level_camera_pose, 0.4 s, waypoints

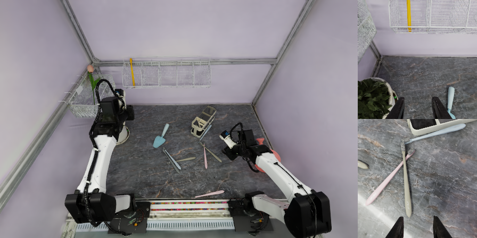R 266 769 394, -33 83 46, 80 -2 60, 36. L -265 551 521, 0 46 89, 100 -1 1, 35. Camera 884, 0 78 63, 100 0 0
R567692348467583546580498560036 L434638380500546589600499501035

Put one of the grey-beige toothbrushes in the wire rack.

R563697347463584540575501566036 L439650353502560580600500497036
